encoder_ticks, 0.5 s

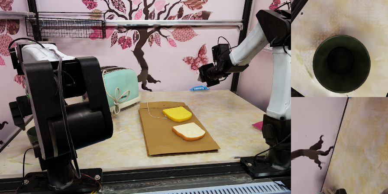R joints 5 98 55 15 -7 77, 485 -242 148, 86 19 -46, -41 -27 -87, 0. L joints 29 33 36 -63 -1 -3, 135 388 126, 42 27 -87, 54 -84 0, 91. Camera -436 137 399, 93 -11 -34, -11 -99 0
2103,3166,2672,2222,1970,2925,0,2380,2427,2457,1326,2032,2015,91

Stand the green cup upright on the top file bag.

2103,3166,2672,2222,1970,2925,0,2371,2417,2418,1356,2029,2006,92
